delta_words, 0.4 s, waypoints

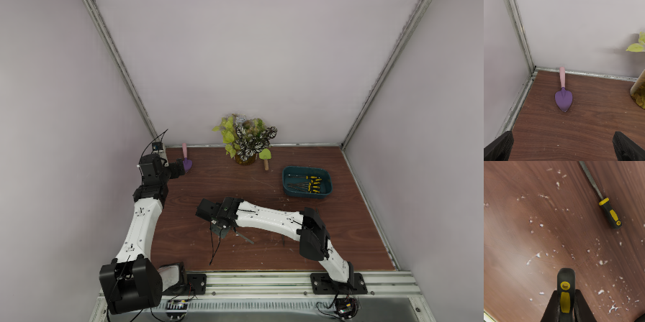R -92 786 327, -14 94 30, 53 -19 83, 14. L -318 622 525, -13 44 89, 99 0 15, 93. Camera 897, -1 76 65, 100 2 0

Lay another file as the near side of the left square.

R left 48 up 2 near 14 tipaway 1 ccw 9 tipleft 3 close 14 L right 1 tipaway 0
